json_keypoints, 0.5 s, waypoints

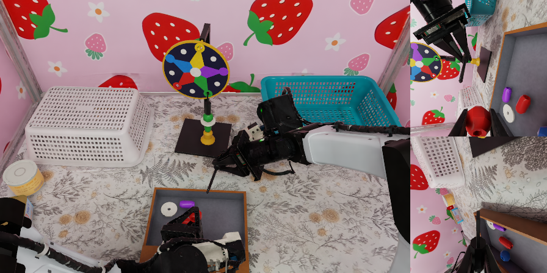R 355 -30 122, 18 79 -59, -29 -53 -80, 14. L 216 25 119, 94 -24 -25, -28 -12 -95, 26. Camera -119 0 714, 69 1 -73, 1 -100 0
{"right": {"points": [333.7, -124.7, 192.2, 360.3, -21.0, 135.3, 350.3, -39.3, 107.8]}, "left": {"points": [103.5, 54.3, 148.8, 209.7, 22.4, 97.6, 222.4, 27.7, 141.2]}}

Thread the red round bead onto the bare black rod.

{"right": {"points": [333.7, -124.8, 192.1, 358.1, -24.9, 129.4, 352.3, -35.5, 113.5]}, "left": {"points": [123.3, 46.3, 160.6, 232.9, 11.7, 120.9, 241.9, 19.6, 158.3]}}
